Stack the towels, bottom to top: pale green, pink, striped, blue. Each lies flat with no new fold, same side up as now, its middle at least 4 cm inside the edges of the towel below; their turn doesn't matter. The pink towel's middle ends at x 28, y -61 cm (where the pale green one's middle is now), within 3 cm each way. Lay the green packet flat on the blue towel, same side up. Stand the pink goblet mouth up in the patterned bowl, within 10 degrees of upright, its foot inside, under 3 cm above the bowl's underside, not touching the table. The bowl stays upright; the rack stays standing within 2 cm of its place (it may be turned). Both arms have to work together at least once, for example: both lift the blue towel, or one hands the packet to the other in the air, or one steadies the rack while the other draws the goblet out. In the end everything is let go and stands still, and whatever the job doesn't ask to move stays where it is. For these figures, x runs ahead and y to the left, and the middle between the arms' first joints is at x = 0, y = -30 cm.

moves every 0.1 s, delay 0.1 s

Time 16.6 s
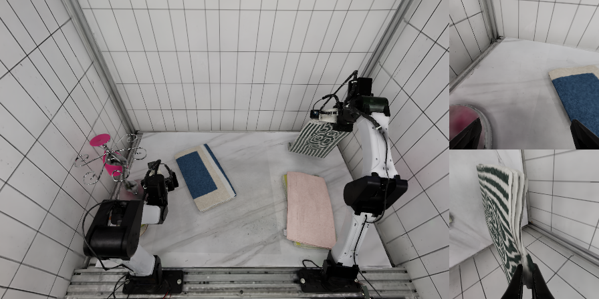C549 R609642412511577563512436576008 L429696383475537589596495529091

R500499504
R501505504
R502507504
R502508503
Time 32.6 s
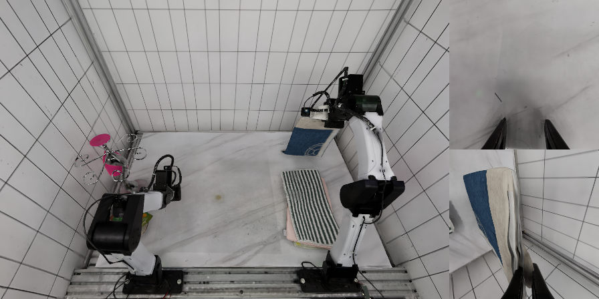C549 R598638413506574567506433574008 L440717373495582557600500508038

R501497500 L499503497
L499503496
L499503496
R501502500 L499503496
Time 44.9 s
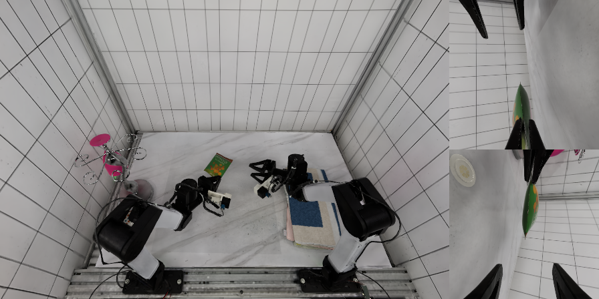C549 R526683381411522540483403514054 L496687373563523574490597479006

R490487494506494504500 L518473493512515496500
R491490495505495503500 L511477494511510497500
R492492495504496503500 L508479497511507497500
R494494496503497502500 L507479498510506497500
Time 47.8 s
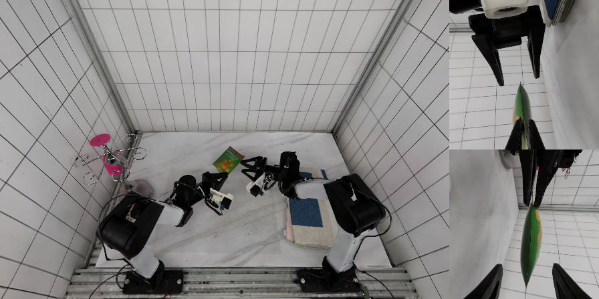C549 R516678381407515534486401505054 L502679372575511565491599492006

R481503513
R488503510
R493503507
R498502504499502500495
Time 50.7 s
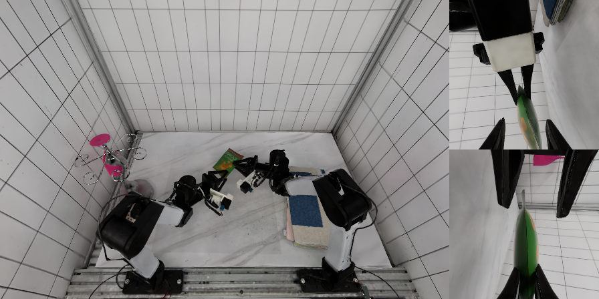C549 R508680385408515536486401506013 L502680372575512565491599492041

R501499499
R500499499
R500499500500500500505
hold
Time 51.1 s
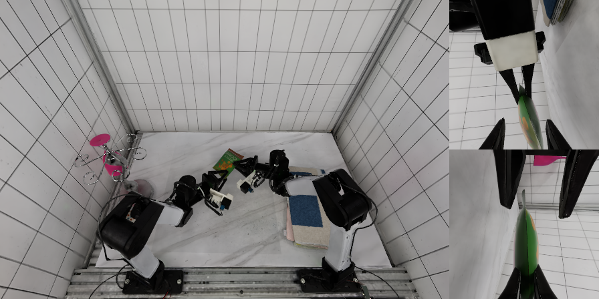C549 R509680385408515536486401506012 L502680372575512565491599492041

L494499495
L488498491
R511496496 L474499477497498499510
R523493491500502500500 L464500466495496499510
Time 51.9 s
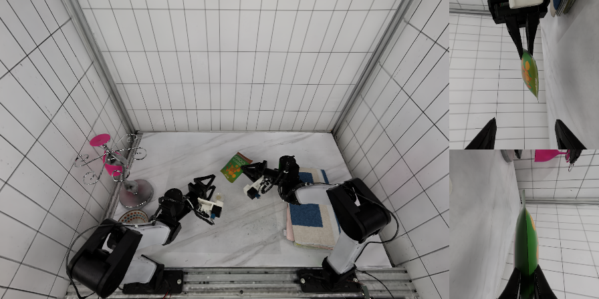C549 R518679378412518545485402509012 L489677362565510575501599486061

R555500494494543500500 L450519510480454478509
R557503494493546500500 L446514508483453475506
R558508493492547500500 L443512503487453472507
R562512492491548499500 L441511499490453471500
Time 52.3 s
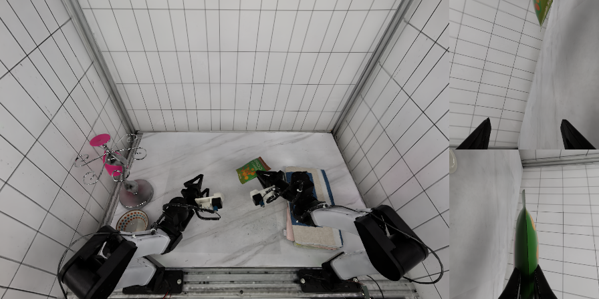C549 R533677371435520573488402517012 L478680364534513593530592476072

R567516491491549499500 L441511495493454469505
R570519489490548499500 L440510492496455468500
R573523486490548498500 L441512490499456466500
R574525483491547498500 L443515489501458465500
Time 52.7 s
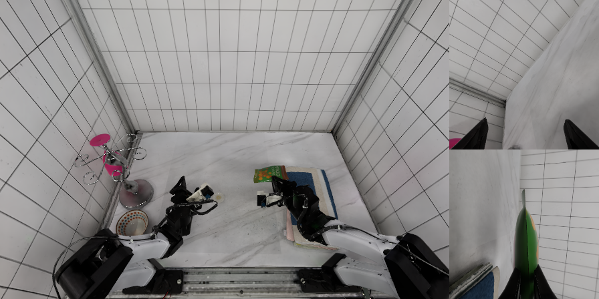C549 R552679366475527593497404527012 L462681363493514599568573495077

R575527479491545498500 L445519489503458466500
R576529476492544498500 L448523489503458468500
R576528474493543498500 L449525491505456471500
R574528472493542497500 L449522492508454472500
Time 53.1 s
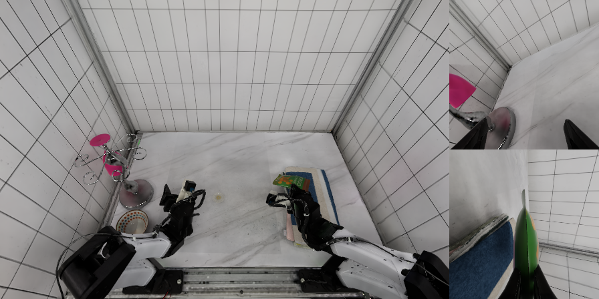C549 R570684360509533594506406533012 L450685360465517592584550523077

R563528476494536498500 L447521491512453476500
R552527480496530498500 L446521488515453480500
R535528486498520498500 L447521487517455485500
R521528491499513499500 L449518487519457489500
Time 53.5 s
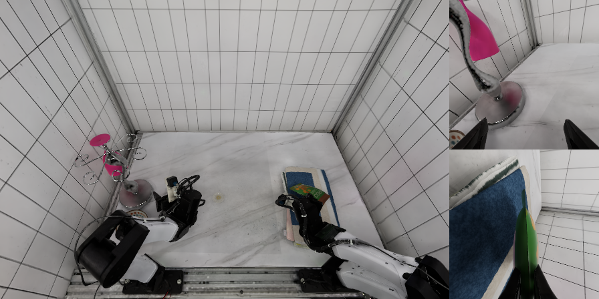C549 R586692354537538585515408536012 L436691361433522571574521563077

R512517496501508500500 L459513486516466494500
R507505501503506501500 L468508486512475498500
R506504499501504500516 L479504485506485502500
R506504499501504500516 L486501486501491504500
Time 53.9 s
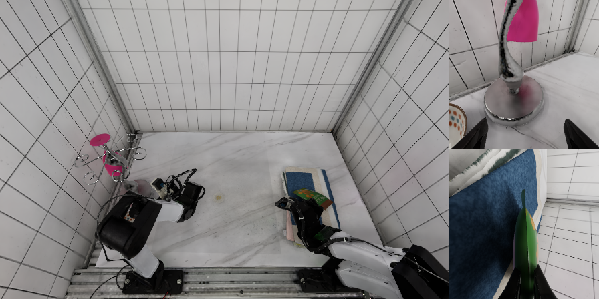C549 R588697353542538582516408535017 L425696360415521549550497587077

R506504499500504500510 L491499489498495506500
R506503500500504500500 L493498491496497507500
R505502500501503500500 L494498493495497507500
R504500500 L494498493495497507500
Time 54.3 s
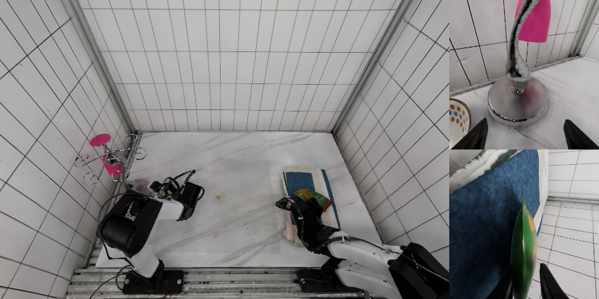C549 R589698352543539581517408535027 L424696359414520548547494588077

R502499500 L495499494495498506500
L496499495495499505500
R496500492 L498500497497499503500
R491500483 L499501498497500502500
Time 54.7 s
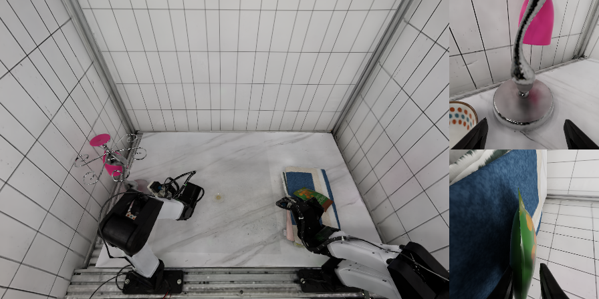C549 R590698352545538581518407533027 L423695358413518545546498589077

R488494478498500500500
R489488477496501500500
R495470482493503502500
R500459484489503503500
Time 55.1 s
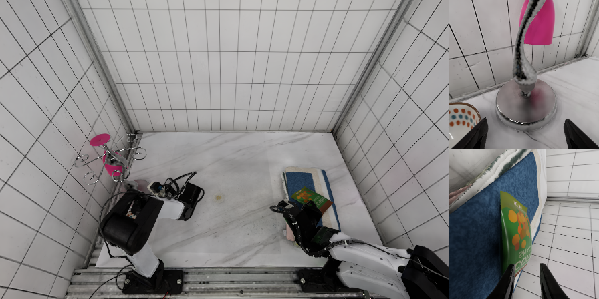C549 R585695348542539582520408534027 L423695357412517545546501589077

R506451487484502504500
R508451488479499504500
R509454490474498504500
R508455490471496504500
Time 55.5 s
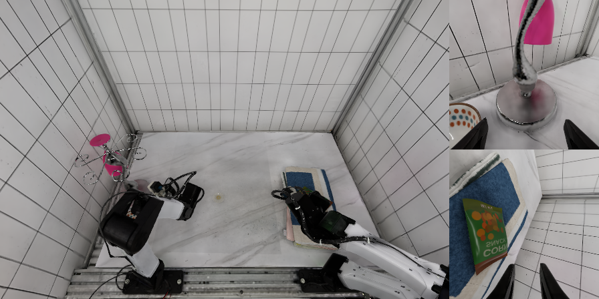C549 R585675348541547578530412537027 L423695357412517545546502589077

R503475489475494502500
R500497486480493499500
R499514484484492497500
R499513487488493497500
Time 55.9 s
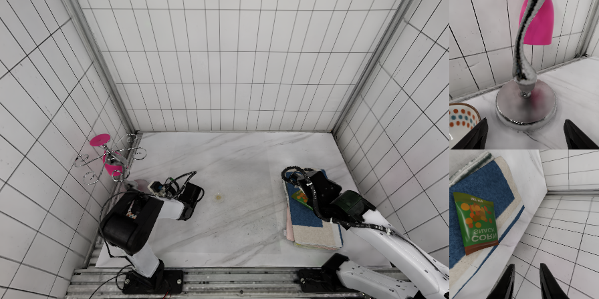C549 R587663348540559570535420548027 L423695357412517545546501589077

R498509491491495498500
R498507493493495499500
R498505494495497499500
R499502497497498500500
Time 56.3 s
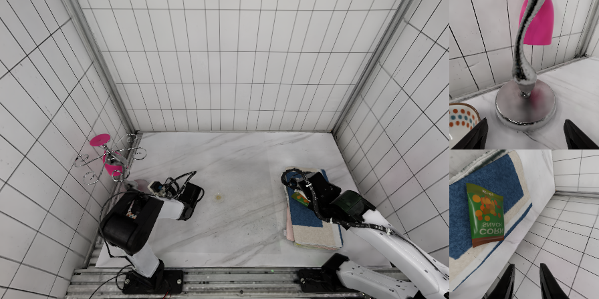C549 R587666346538564567532423555027 L423695357412517545546501589077

hold
hold
R499498501
R500498501
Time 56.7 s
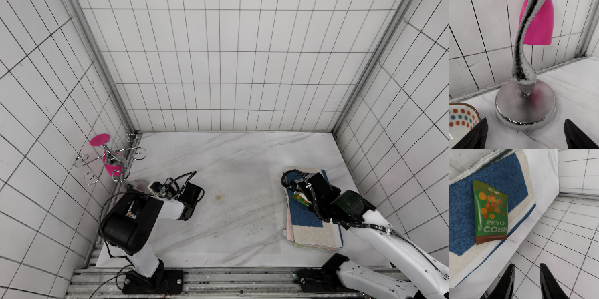C549 R586667345538565566530424558027 L423695357412517545546501589077

R500497501
R500498501
R500497501
R500497501
R500498501
R500498501
R500498501
R500498501
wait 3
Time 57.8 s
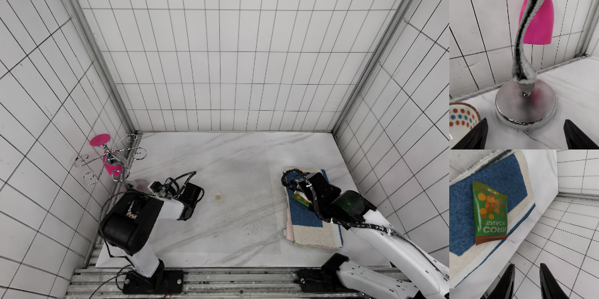C549 R586666345537565566531424557027 L423695357412518545546501589077

hold
L487500508500497500500
L475501515500494499500
L466501522500491499500
L467502527500492499500
L470503529500493499500
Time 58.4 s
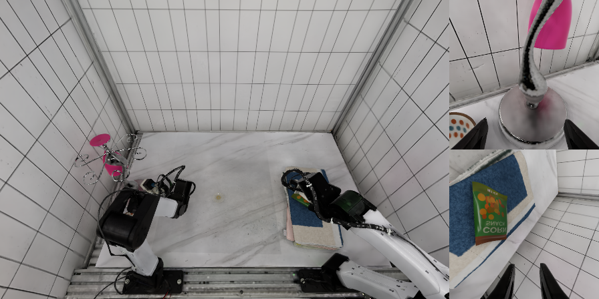C549 R586666346537565566531424557027 L414696359409518536537502593077

L472500530502493499500
L474500527502493499500
L475502523502493499500
L477504519501493499500
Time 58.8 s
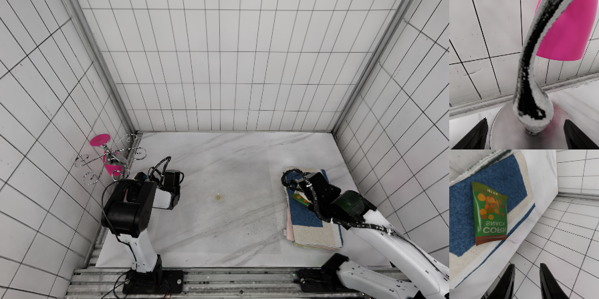C549 R586666346537565566531424557027 L404697365406519527528502596077

L478505516501493499500
L485504513500496499500
L490504509
L496504506
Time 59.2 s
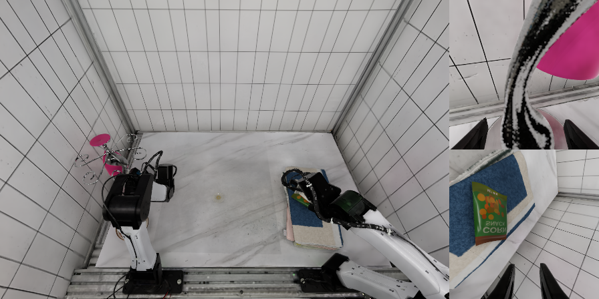C549 R586666346537565566531424557027 L397698369404520520520500598077

L499504506
L499503506500500500494
L500502506501500500494
L500502506501500500488
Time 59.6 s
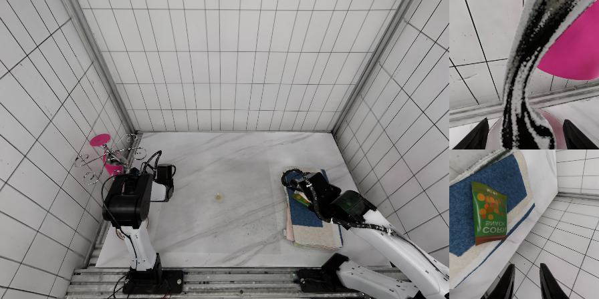C549 R586666346537565566531424557027 L396698369404520520520502598074

L499502506501500500488
L500501505501500500488
L500500503501500500488
L500499502501500500488
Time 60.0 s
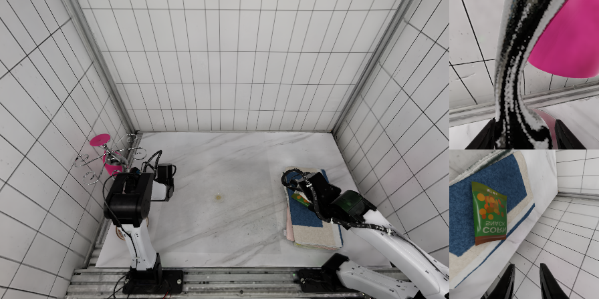C549 R586666346537565566531424557027 L396699370404520520520502598057

L500500501501500500488
L500500501501502499488
L500500502501504499488
L500500501501509499494
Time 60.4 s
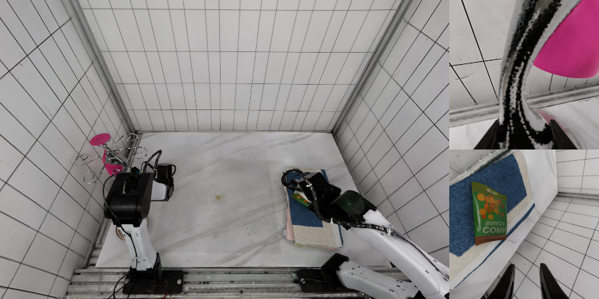C549 R586666346537565566531424557027 L396699370404520520521502598048

L500500501501514499494
L500500501500521499494
L500500502500527499504
L501499504500531499500
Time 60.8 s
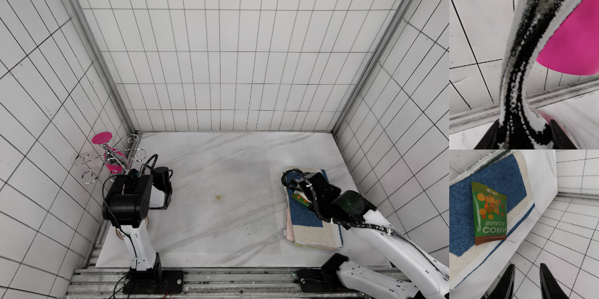C549 R586666346537565566531424557027 L396699370407519531532501595048

L503499506499535500500
L505499508499537500500
L509499509498539500500
L512499510498540500500
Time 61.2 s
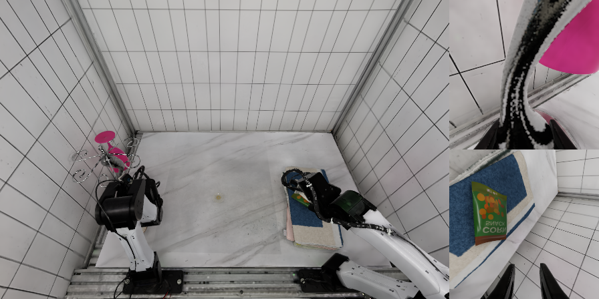C549 R586666346537565566531424557027 L393699369419520555555499583047

L516500510498541500500
L519500510498542501500
L522500510499543501500
L525500510499544501500
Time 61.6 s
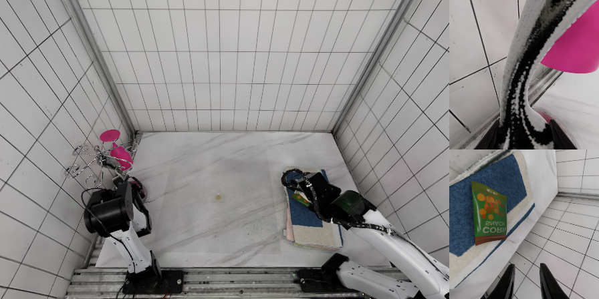C549 R586666346537565566531424557027 L390699369441521578580499560047

L527501509499544501500
L529501507499545501500
L529501507499545501500
L529501507499544500500
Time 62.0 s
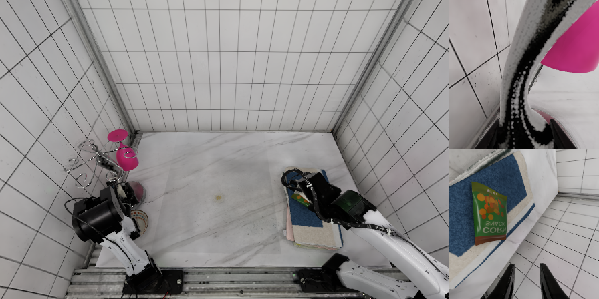C549 R586666346537565566531424557027 L390699370466521592594499535047

L527501505499543500500
L525501502500538500500
L525501500500534499500
L524501498501527499500
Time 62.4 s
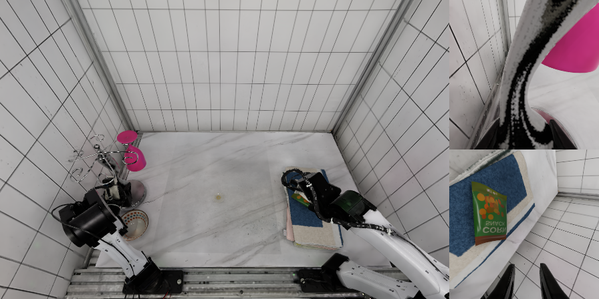C549 R586666346537565566531424557027 L391699372498522598600499503047

L522500497501521499500
L520500497501516499500
L517500497500511499500
L515500497500509499500
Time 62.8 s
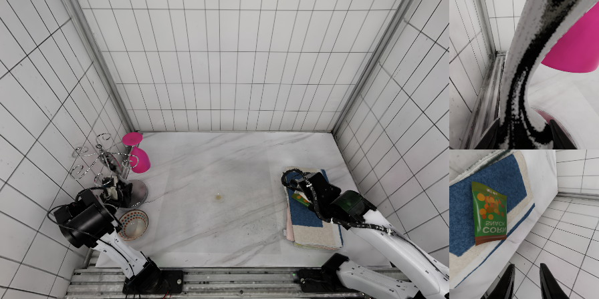C549 R586666346537565566531424557027 L393699372512521597599499488047

L513500497500507499500
L513500497500507499500
L511500498500505499500
L509500498500504499500
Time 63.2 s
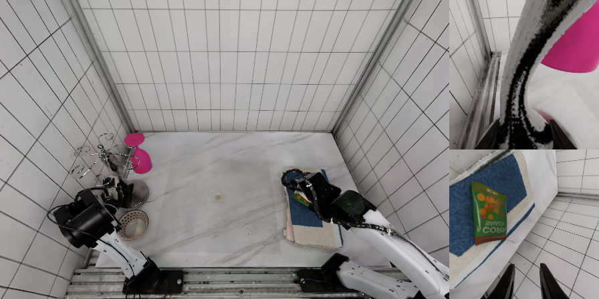C549 R586666346537565566531424557027 L395699372516521596599499484047

L505500498
L503500498
L502500499
hold
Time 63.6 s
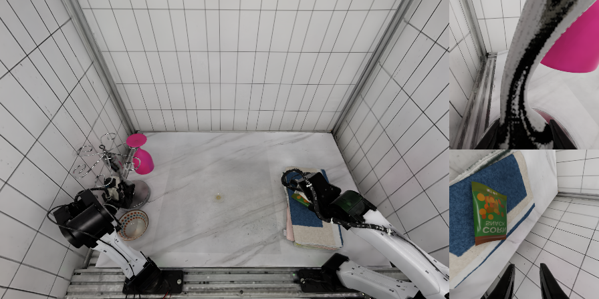C549 R586666346537565566531424557027 L396699371519521596598499481047

hold
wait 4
L504500502
L510500504
L509500504
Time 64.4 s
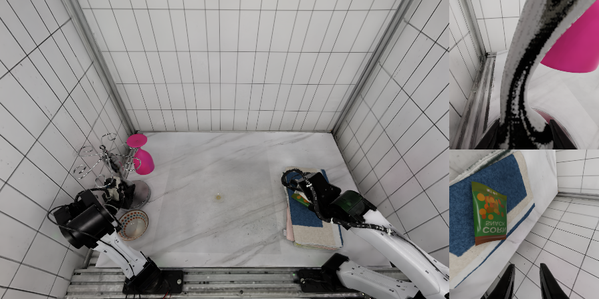C549 R586666346537565566531424557027 L397699371519521596598499481047

L506500505
L501500504
L499500503
L499500503
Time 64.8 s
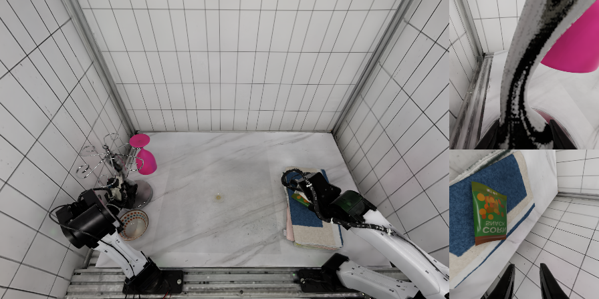C549 R586666346537565566531424557027 L399699371520521596598499480047

L499500504
L499500503500498500522
L499500503500499500522
L497500501500498501515
L495499501
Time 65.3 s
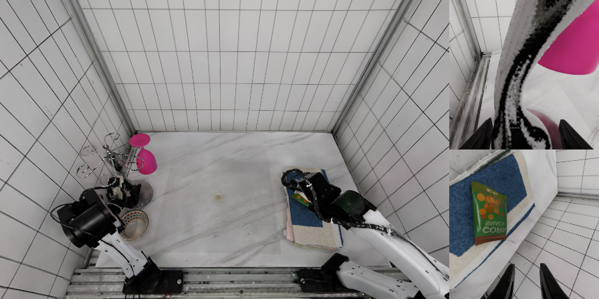C549 R586666346537565566531424557027 L400699372520521596598497480068

L495499500
L496499500
L497499500
hold
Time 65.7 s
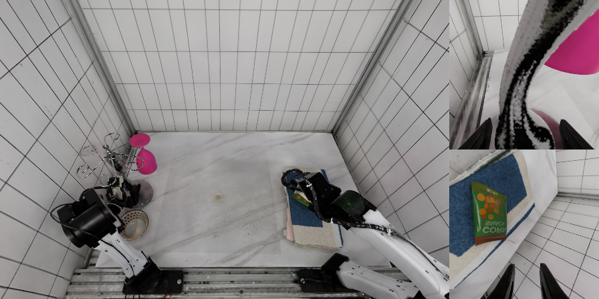C549 R586666346537565566531424557027 L400699372519522596598497482068

L497497494500498501500
L495496488499495501500
L496492470495483502500
L496487457491473503500
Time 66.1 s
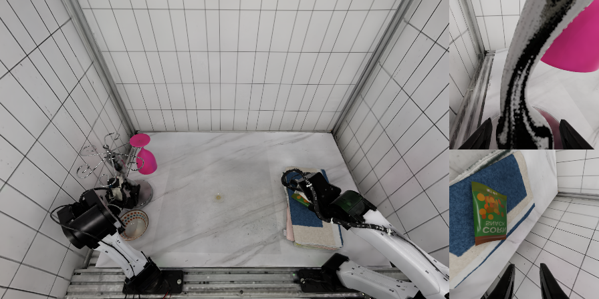C549 R586666346537565566531424557027 L399699370515522596599497485068

L510489458487462505500
L517496467484455505500
L528515471478454506500
L522531465473450507500
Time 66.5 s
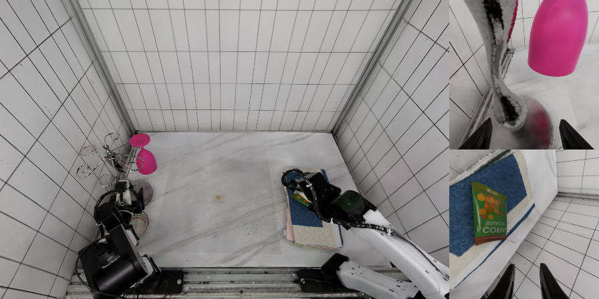C549 R586666346537565566531424557027 L409689361487526596599508512068

L508540462467457519500
L504539461462465532500
L501519468463477545500
L496495480468487552500
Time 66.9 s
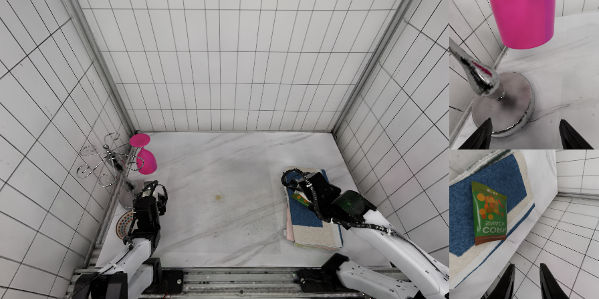C549 R586666346537565566531424557027 L423697356462544581592529528068

L494478492473494553500
L501472500473501553500
L506472505471504552500
L508472507469505551500
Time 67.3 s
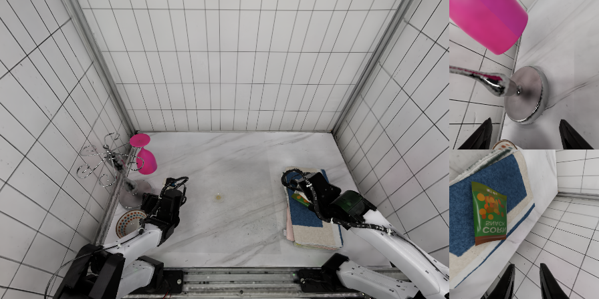C549 R586666346537565566531424557027 L427694356441541570566574513068

L502475506466503550500
L498478505464502549500
L494480504462500548500
L495481503460500548500
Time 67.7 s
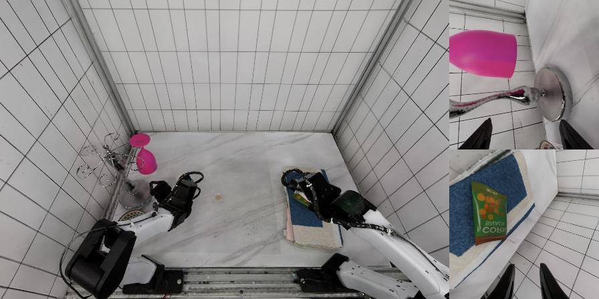C549 R586666346537565566531424557027 L431687361429532563528595484068

L498480505458501547500
L500479506457501546500
L502480509456501545500
L504481510455502544500
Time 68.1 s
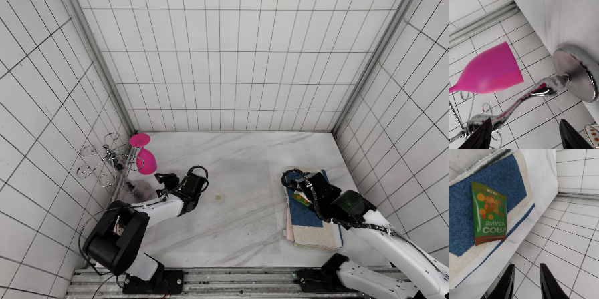C549 R586666346537565566531424557027 L432682366419522554485582445068

L506484511453502543523
L507485512452502542523
L508488513452503539513
L507491512453503536500
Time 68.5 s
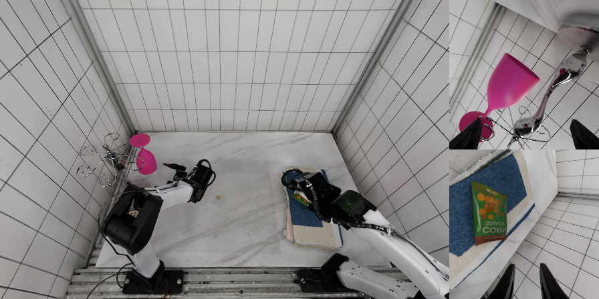C549 R586666346537565566531424557027 L435680371415515550463549421091

L505493508461502530500
L503494505469502524500
L501494500479501517500
L499494497486501513500
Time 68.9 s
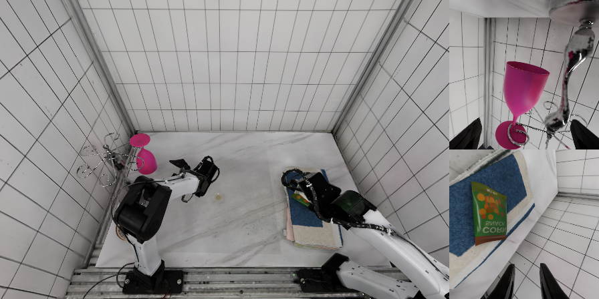C549 R586666346537565566531424557027 L437679376413513548454513412091

L500494498491500510500
L500495497493500509500
L500495497494500507500
L500495498495500507500
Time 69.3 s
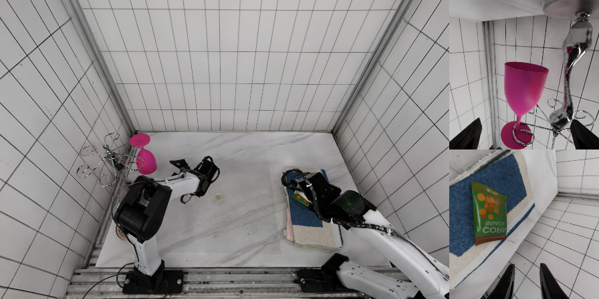C549 R586666346537565566531424557027 L437679375413512548453505412091

L500495498496500506500
L499497499498500504500
L500498499498500503500
hold
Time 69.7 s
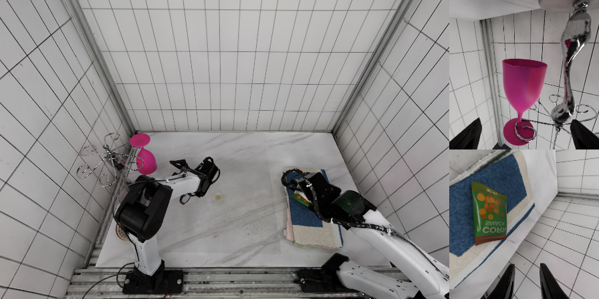C549 R586666346537565566531424557027 L437678375412509547453500412091

hold
hold
hold
hold
